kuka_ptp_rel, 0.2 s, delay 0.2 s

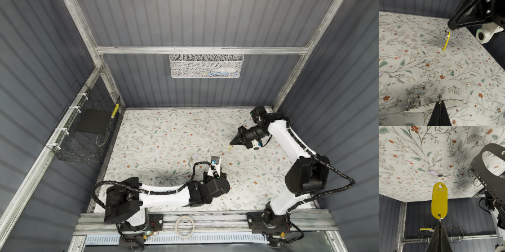R joints 7 99 89 -73 -43 105, 319 -148 199, 0 69 -72, -100 6 7, 2. L joints -78 88 52 2 -41 -42, 194 -74 164, 76 -47 -44, -39 -88 27, 2. Camera -104 78 900, 61 -1 -79, -2 -100 0

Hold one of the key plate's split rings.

R: GRIP(0.0)
L: PTP_REL {A1 -0.65, A2 3.78, A3 2.09, A4 3.66, A5 -4.48, A6 -6.18}
L: GRIP(0.0)
